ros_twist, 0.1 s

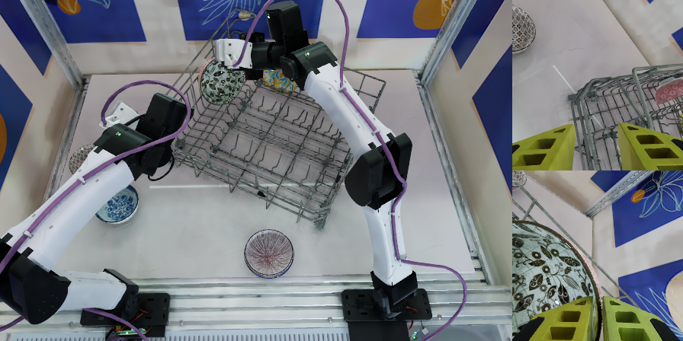R 489 62 337, 42 82 -40, 70 -2 71, 5. L 327 226 266, 70 29 -65, 66 -59 46, 28. Camera -179 -4 938, 52 0 -86, -2 -100 -1

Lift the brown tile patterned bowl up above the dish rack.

right_twist: {linear: {x: 0.021, y: 0.019, z: -0.038}, angular: {x: -0.03, y: -0.23, z: 0.29}}
right_gripper: {position: 0.000}
left_twist: {linear: {x: -0.008, y: 0.129, z: -0.073}, angular: {x: -0.18, y: 0.34, z: 0.18}}
left_gripper: {position: 0.029}
